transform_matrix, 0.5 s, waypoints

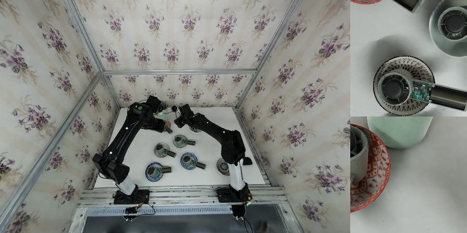R 463 20 164, 58 36 -73, 66 -74 16, 49. L 308 148 282, 27 -19 -94, -34 -94 9, 59. Camera -122 58 896, 65 -2 -76, -2 -100 1
right matrix: 0.483 0.659 0.577 0.463 0.575 -0.735 0.358 0.020 0.660 0.159 -0.734 0.164; gripper: 0.049
left matrix: 0.901 -0.338 0.271 0.308 -0.294 -0.937 -0.191 0.148 0.319 0.092 -0.943 0.282; gripper: 0.059

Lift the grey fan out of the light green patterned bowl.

right matrix: 0.309 0.916 0.257 0.461 0.926 -0.351 0.139 -0.135 0.217 0.195 -0.956 0.182; gripper: 0.078
left matrix: 0.901 -0.338 0.271 0.308 -0.294 -0.937 -0.191 0.148 0.318 0.092 -0.943 0.281; gripper: 0.060
